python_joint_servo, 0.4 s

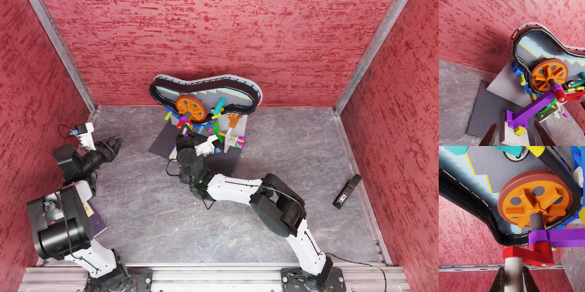R joints 56 127 88 41 48 93, 438 112 236, 99 13 2, 2 5 -100, 16. L joints 26 94 41 44 56 -33, 419 346 202, 84 -54 -9, -36 -67 65, 35. Camera -132 21 962, 57 -3 -82, -1 -100 3
right.servo_j([0.972, 2.213, 1.528, 0.708, 0.844, 1.615])
right.gripper.move(0.016)
left.servo_j([0.448, 1.638, 0.709, 0.772, 0.986, -0.584])
left.gripper.move(0.035)

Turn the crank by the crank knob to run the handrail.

right.servo_j([0.963, 2.232, 1.470, 0.706, 0.887, 1.621])
right.gripper.move(0.012)
left.gripper.move(0.034)
